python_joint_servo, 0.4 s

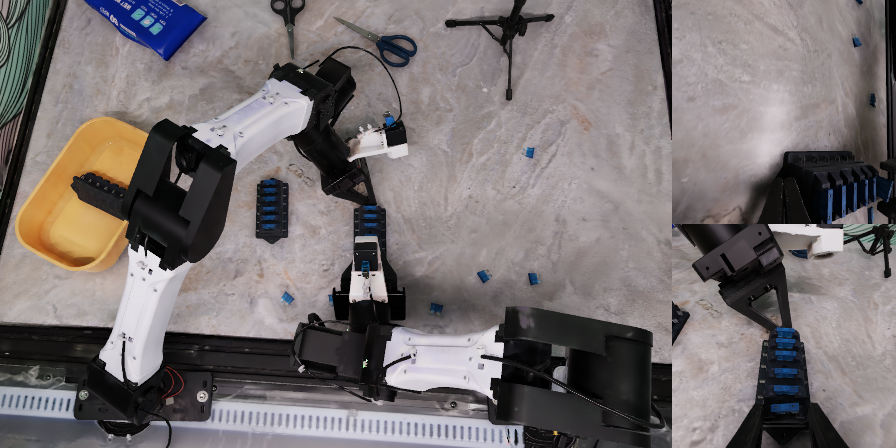R joints 80 105 45 -15 64 69, 200 -32 46, 91 -4 -42, -1 -100 7, 30. L joints -32 139 105 -63 46 44, 306 -31 19, -44 -57 -69, -81 -9 58, 0. Camera -2 -5 845, 31 3 -95, 1 -100 -3
right.servo_j([1.396, 1.829, 0.779, -0.256, 1.108, 1.196])
right.gripper.move(0.030)
left.servo_j([-0.556, 2.419, 1.837, -1.096, 0.805, 0.763])
left.gripper.move(0.000)

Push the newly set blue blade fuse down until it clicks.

right.servo_j([1.393, 1.714, 0.823, -0.376, 1.109, 1.196])
right.gripper.move(0.029)
left.servo_j([-0.554, 2.439, 1.823, -1.082, 0.734, 0.767])
